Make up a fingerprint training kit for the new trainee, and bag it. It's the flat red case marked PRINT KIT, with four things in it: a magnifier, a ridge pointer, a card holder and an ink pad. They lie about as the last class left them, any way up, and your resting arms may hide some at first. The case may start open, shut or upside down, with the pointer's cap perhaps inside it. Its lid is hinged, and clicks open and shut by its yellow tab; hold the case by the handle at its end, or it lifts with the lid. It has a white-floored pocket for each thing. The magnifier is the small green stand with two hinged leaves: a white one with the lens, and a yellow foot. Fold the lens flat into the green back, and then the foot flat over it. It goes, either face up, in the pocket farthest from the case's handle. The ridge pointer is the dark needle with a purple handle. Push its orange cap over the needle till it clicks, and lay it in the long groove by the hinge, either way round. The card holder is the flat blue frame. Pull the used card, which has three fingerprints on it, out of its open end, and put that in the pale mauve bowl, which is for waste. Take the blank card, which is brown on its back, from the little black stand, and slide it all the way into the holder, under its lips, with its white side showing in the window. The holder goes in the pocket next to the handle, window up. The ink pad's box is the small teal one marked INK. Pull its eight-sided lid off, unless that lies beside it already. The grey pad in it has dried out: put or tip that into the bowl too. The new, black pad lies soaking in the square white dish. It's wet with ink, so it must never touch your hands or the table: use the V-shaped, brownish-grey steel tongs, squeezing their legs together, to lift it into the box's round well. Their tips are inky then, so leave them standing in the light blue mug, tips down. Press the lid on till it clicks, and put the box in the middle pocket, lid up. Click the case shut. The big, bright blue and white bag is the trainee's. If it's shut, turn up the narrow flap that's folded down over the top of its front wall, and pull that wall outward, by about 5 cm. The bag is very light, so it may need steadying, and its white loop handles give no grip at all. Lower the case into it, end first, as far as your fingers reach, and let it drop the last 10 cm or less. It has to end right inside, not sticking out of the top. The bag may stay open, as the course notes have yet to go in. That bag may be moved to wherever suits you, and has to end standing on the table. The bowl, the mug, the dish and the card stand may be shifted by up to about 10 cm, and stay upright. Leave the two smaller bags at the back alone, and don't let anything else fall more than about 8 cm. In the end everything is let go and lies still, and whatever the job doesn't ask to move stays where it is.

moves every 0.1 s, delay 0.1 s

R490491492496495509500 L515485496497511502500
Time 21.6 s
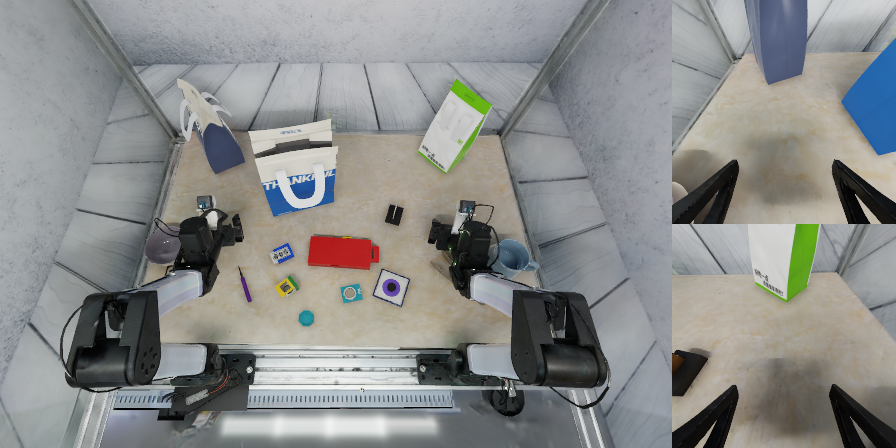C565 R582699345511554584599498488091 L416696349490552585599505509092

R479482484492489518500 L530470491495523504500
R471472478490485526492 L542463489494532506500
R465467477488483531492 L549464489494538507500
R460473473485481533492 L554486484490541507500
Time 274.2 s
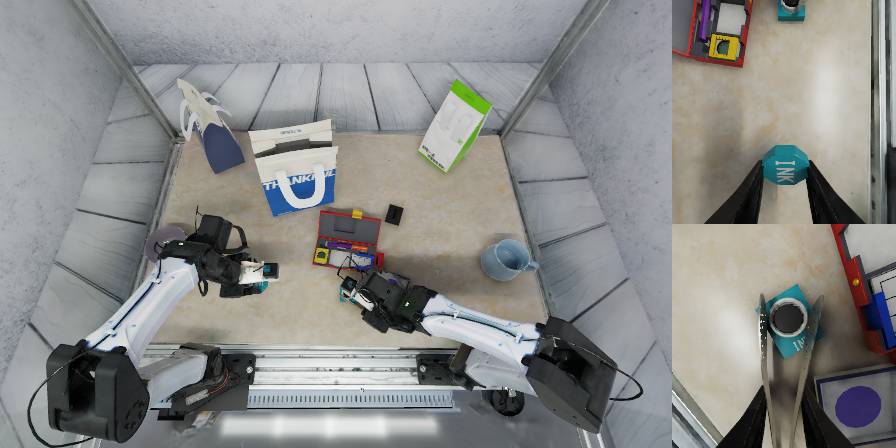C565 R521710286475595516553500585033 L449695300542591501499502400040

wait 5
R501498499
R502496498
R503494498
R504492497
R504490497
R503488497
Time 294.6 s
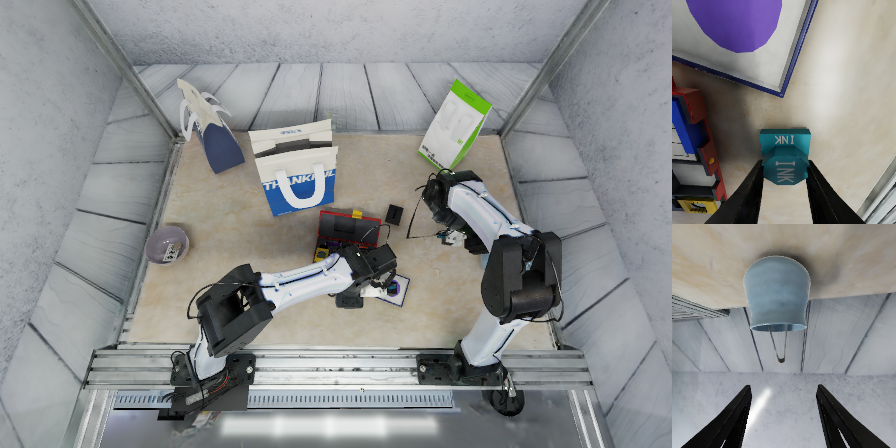C565 R603673320587546485519497598064 L507707295499600499497499400040

R501495492493499499500 L504488502502500497490
R502495492493500499500 L501497501
R502495492494500499500 L499502500
R501495492494500499500 L499503499
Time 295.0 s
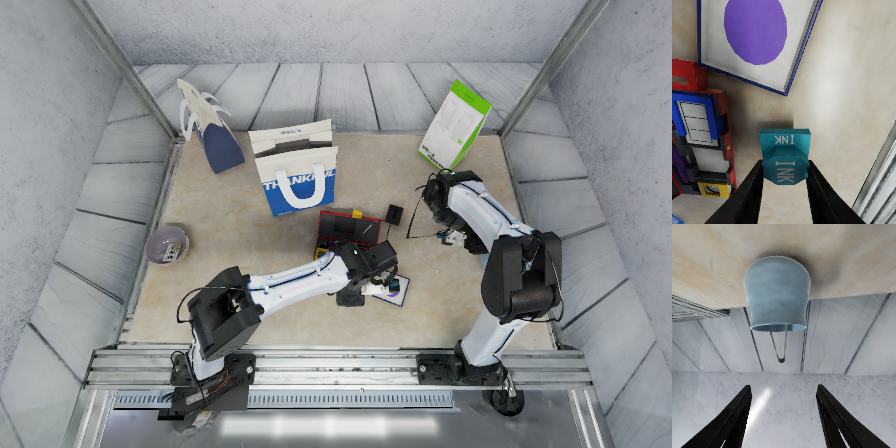C565 R603673320587546485519497598064 L508703295503600501497501400040

R501495493494500499500 L499503500
R501495492494500499500 L499503500
R502495492494500499500 L499503499
R501495492494500499500 L499503500
R501495492494500499500 L499503500
R501495492494500499500 L499503499
R502495492494500499500 L499503500
R502495492494500499500 L499503500
R501495492494500499500 L499503500
R501495493494500499500 L499503500
R501495492494500499500 L500502500
R502495492494500499500
R501495492494500499500
R498500490499506503500 L499494502
R495504487505512508500 L499486505
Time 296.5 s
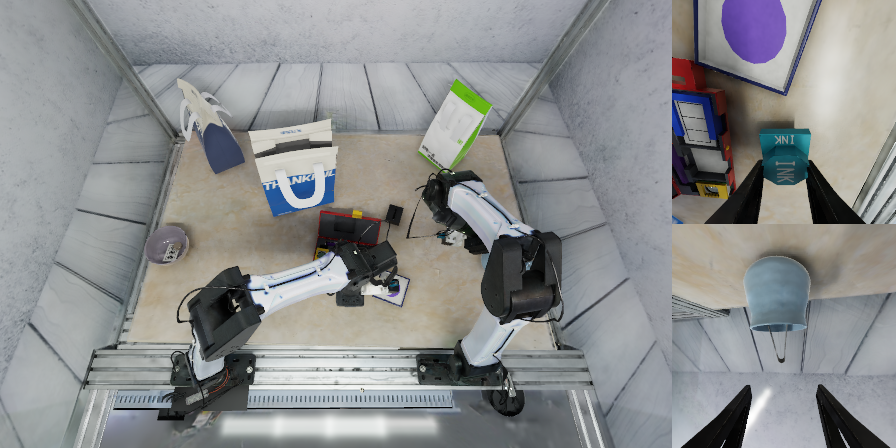C565 R603673320587547485519497598064 L508703295502600501497501400040

R492507485510518511500 L494486518500503500490
R490508486514521513500 L492486530500505500490
R489507487517523514500 L488490540500507500490
R488507488519524515500 L487495541500509502490
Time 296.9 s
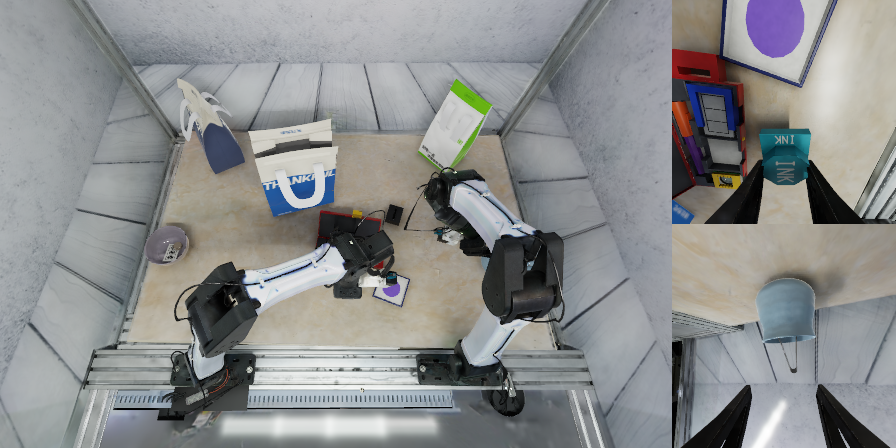C565 R600677317579557477534490594064 L506700302503600502496502400040

R486507491520525515500 L487499539499510503490
R484508495521525515500 L487501538499511503490
R482509500522525516489 L487501536499511503490
R481510504523526516489 L487502534500510502490
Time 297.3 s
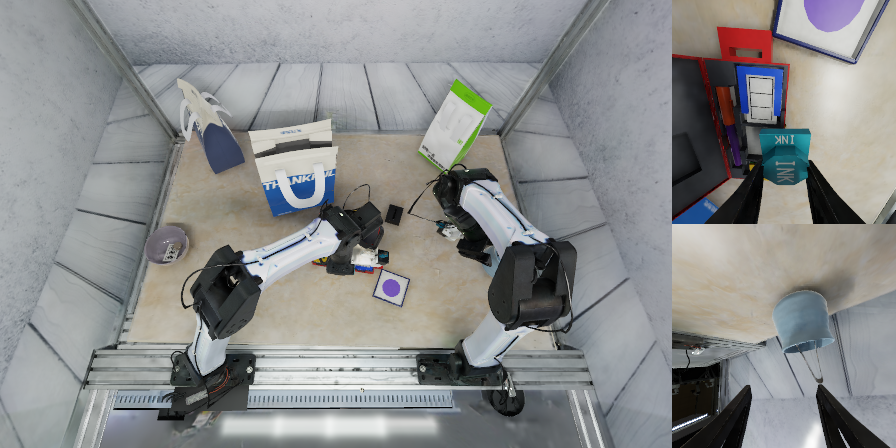C565 R597679313565570470556483581062 L502700315503600502490502401040

R479509509524526516483 L491508521500508502490
R478509514525527516489 L495515510499506502490
R476509519526527516485 L500512502499505502490
R476509524528528517490 L501510500499503501490
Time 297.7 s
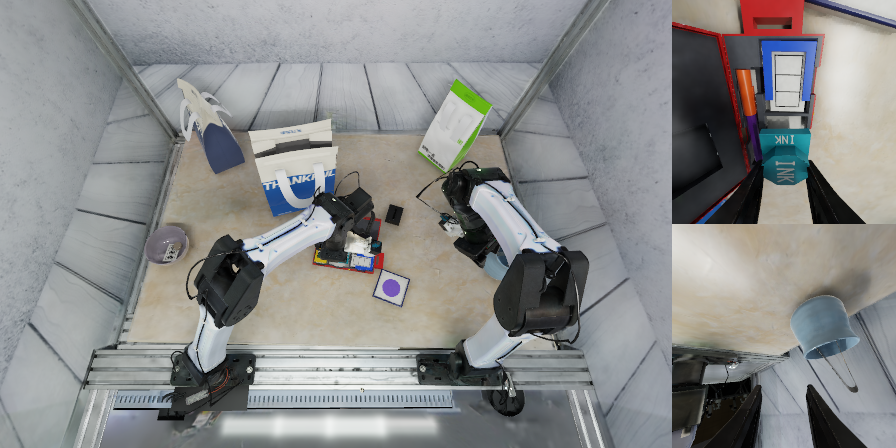C565 R592680309547581466576482563042 L499701323502600502484502401040

R475508528528528517490 L501506499
R475508533529528517495 L501505499
R474507539530528518500 L500505498
R473507545531528518500 L500505498
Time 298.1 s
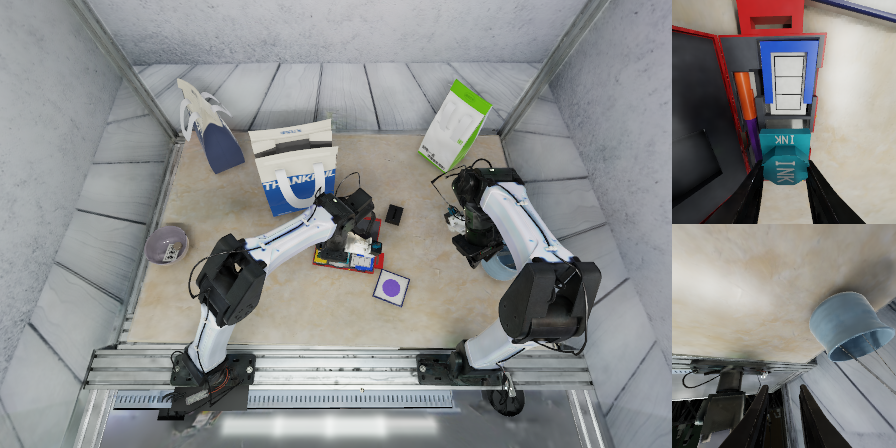C565 R586681307527590465591487538030 L499702323502600502483502402040

R473506550532529519500 L500504498
R472505553532529519500 L500504498
R473503554531529519500 L500502499
R473501555530528520500
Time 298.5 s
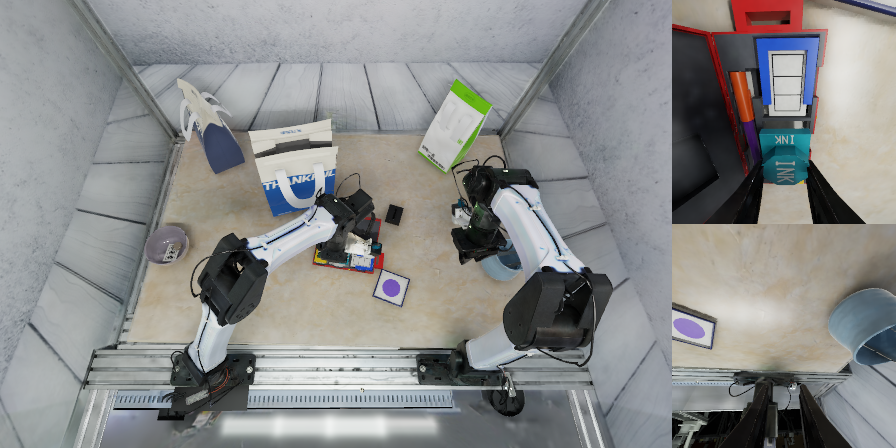C565 R580681309505596473599497511030 L499703323501600501482501402040

R474498555529528521488
R474495556527527522488
R475492557527527523484
R475489558527526523490
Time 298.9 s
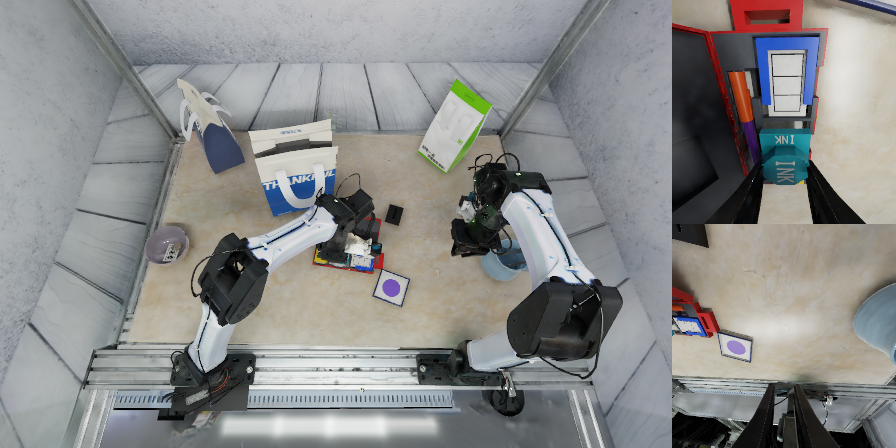C565 R573679313483597485598514484017 L499704323501600501482501402040

R476486558527526524485
R476484559527526524490
R483486554525519518500
R489489550522511511500
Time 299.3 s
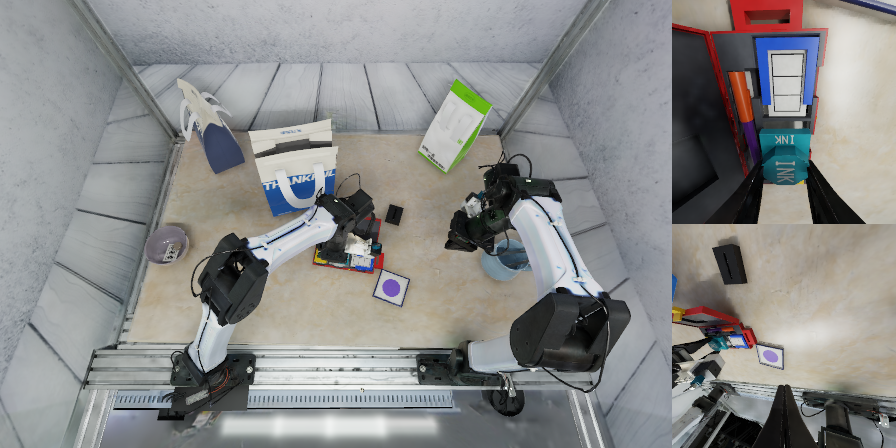C565 R567677317465594498588532464000 L499704323501600501482501402040

R495491547521506506500
R498493544520503503500
R500494543520502502500
R501494542520502501500
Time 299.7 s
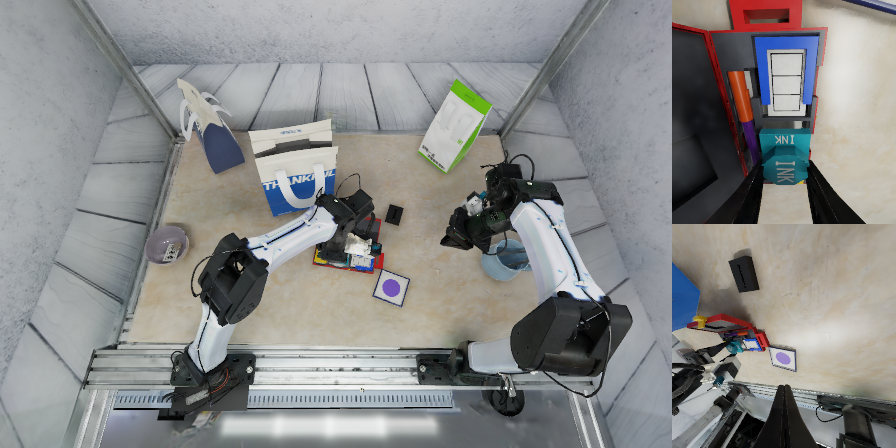C565 R564676319458591504581540457000 L499704323501600501482501402040

R502495540519501501500
R503496536518501500500
R503496532516500499500
R503497527513500499500
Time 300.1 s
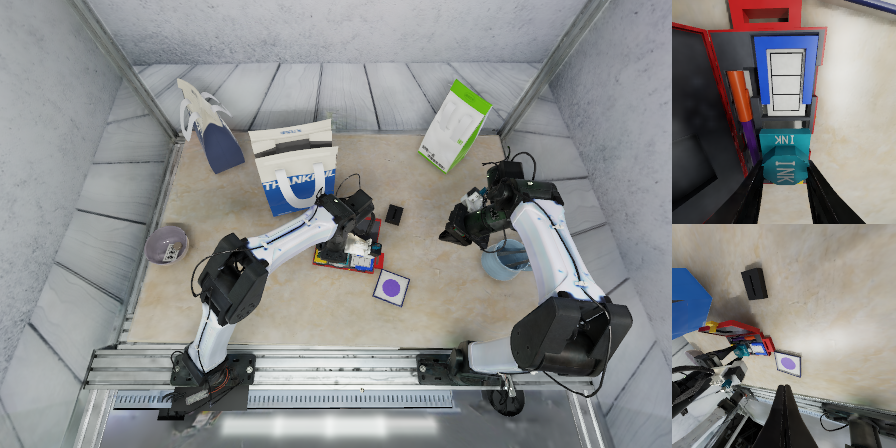C565 R563675323456589510580544458000 L499704323501600501482501402040

R503498523511500498500
R502498519509500499500
R502498515507500499500
R502499510505500499500
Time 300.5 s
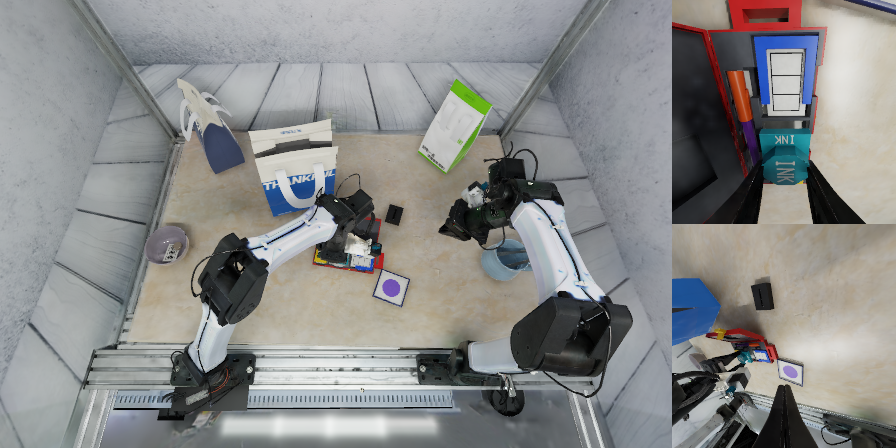C565 R564675327456589516580546461000 L499704323501600501482501402040

R501500506503500499500
R501500503
hold
hold
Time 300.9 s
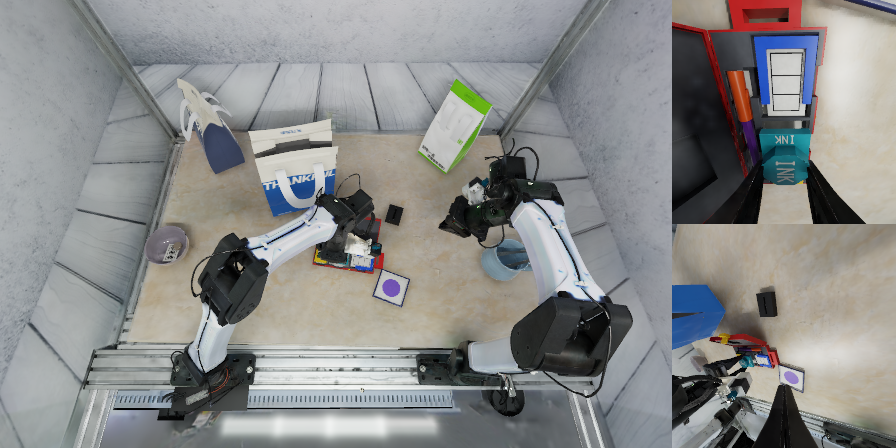C565 R564675330457588520580547463000 L499704323501600501482501402040

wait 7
L500502500
L500505500
L500507499
L500509499500500501490
L499508499
L498507499
L498505499
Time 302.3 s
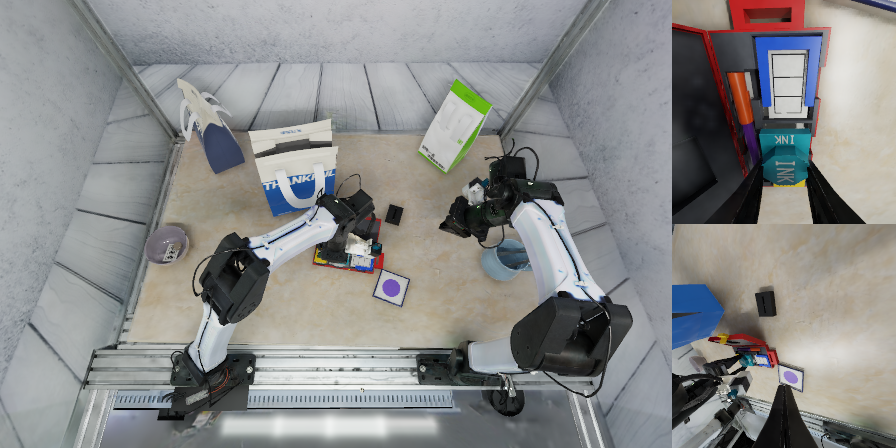C565 R564675329457588519580547463000 L499704323501600501482501402040

L498505499
L498505499
L498505499
L497504499
L497503499
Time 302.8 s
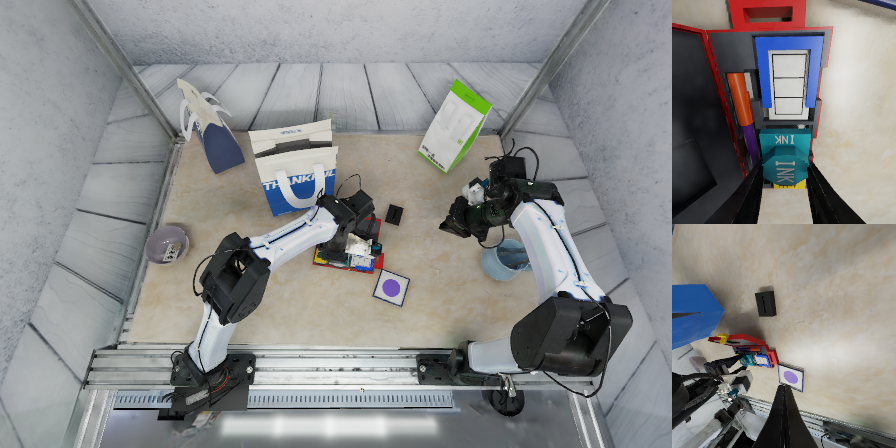C565 R564675329457588519580547463000 L499705323501600501482501402040

L498502500
hold
hold
hold
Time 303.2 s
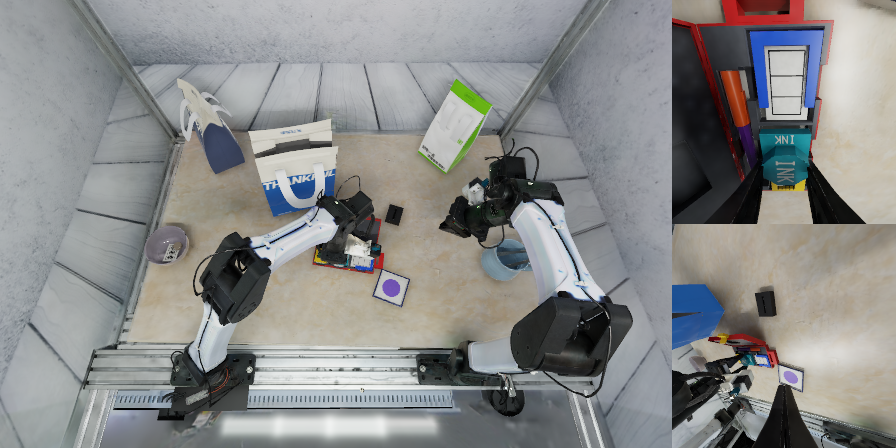C565 R564675329457588519580547463000 L499706323500600501482501402040

hold
L499502500
L499504499
L499506499
L499507499
L499508499
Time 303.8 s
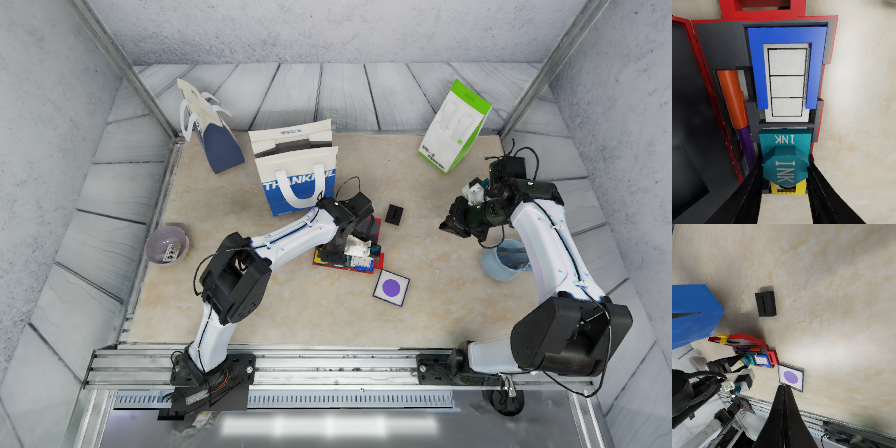C565 R564675329457588519580547463000 L499707323500600501482501402040

L499509499499500501490
L499507499
L499505499
L500500500500500500490
